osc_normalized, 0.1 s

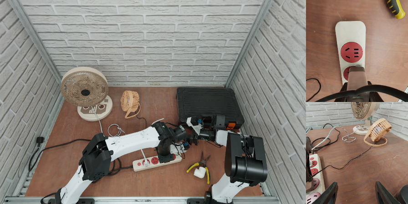R 321 -197 118, 30 92 -24, 95 -32 -2, 57. L 204 -112 69, 1 -9 -100, -98 -20 1, 26. Camera -110 -55 881, 63 0 -78, 0 -100 0

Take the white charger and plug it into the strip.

[0.000, 0.000, 0.000, 0.000, 0.000, 0.000, -0.27, 0.002, 0.001, -0.010, 0.007, 0.003, -0.002, 0.99]
